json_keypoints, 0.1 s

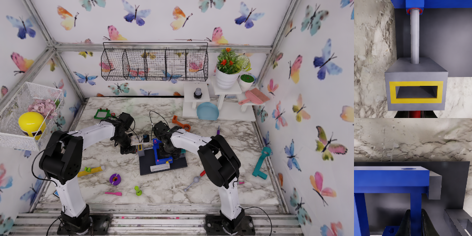R 324 -43 52, 24 6 -97, 20 -98 -1, 12. L 333 148 49, 5 -23 -97, -98 -20 0, 15. Camera -125 -75 881, 63 -1 -77, 0 -100 1
{"right": {"points": [295.0, -49.7, 167.7, 321.2, -27.3, 51.7, 327.5, -58.8, 51.5]}, "left": {"points": [327.6, 175.7, 165.3, 316.1, 144.2, 48.8, 350.8, 151.1, 48.9]}}

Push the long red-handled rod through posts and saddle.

{"right": {"points": [292.8, -40.3, 167.9, 320.5, -23.5, 51.9, 324.4, -43.1, 51.8]}, "left": {"points": [327.7, 176.0, 163.6, 317.6, 144.0, 47.2, 349.7, 150.5, 47.2]}}
